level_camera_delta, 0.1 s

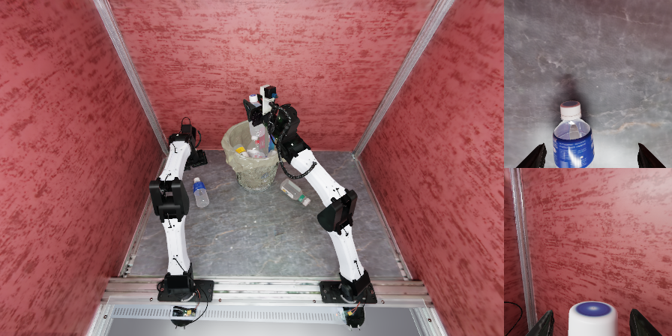R 7 424 673, -56 -23 79, 82 -1 58, 55. L -258 761 633, -2 96 29, 95 -7 31, 65. Camera 903, 1 77 63, 100 -1 0

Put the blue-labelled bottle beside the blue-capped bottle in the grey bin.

R503482496507503506459 L493532487485497502499
